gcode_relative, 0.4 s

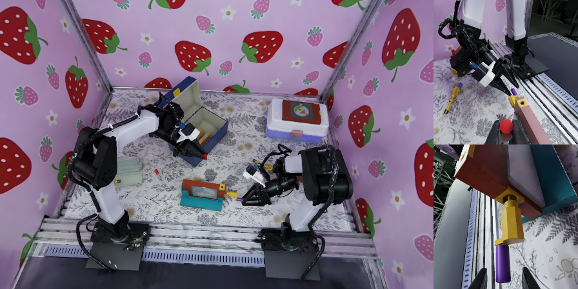R 124 -145 67, -30 86 -42, 70 -10 -70, 33. L 224 15 220, -42 -87 -25, -90 44 0, 11. Camera -194 -42 911, 56 1 -83, 4 -100 1

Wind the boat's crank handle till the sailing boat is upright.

T1 G91 G1 X-1.4 Y1.3 Z-1.1 A0.1 B-0.3 C0.0 S32.4
T2 G91 G1 X-0.4 Y0.2 Z0.0 A0.0 B0.0 C0.0 S0.0
